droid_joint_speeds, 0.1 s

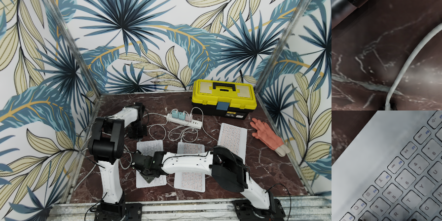R joints 73 131 101 -42 10 26, 172 174 21, 23 24 -94, 71 -70 0, 40. L joints -10 117 81 -55 -1 -17, 361 244 14, -4 3 -100, 11 -99 -4, 9. Camera -91 76 832, 63 1 -78, -2 -100 -3

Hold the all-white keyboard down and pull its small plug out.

[-0.01, -0.04, 0.10, 0.01, 0.07, 0.00, 0.56, 0.06, 0.40, 0.53, -0.52, 0.07, 0.14, 1.00]
